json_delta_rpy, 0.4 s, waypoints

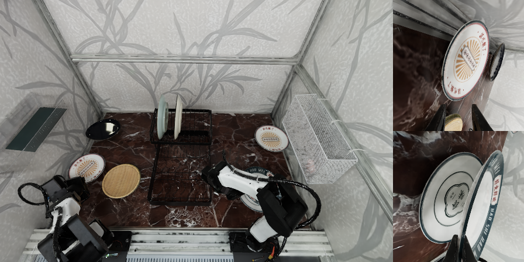R 192 -281 88, 21 -69 -69, 21 -66 72, 5. L 225 461 72, 71 25 -66, 62 23 75, 32. Camera -128 -59 883, 64 0 -77, 1 -100 1

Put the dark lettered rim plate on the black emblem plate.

{"right": {"position": {"x": 3.3, "y": -2.6, "z": -39.1}, "rotation": {"roll": -1.0, "pitch": -0.7, "yaw": -1.1}, "grip": 0.00}, "left": {"position": {"x": 1.0, "y": 0.9, "z": 1.0}, "rotation": {"roll": 0.6, "pitch": -0.1, "yaw": 0.0}, "grip": 0.33}}
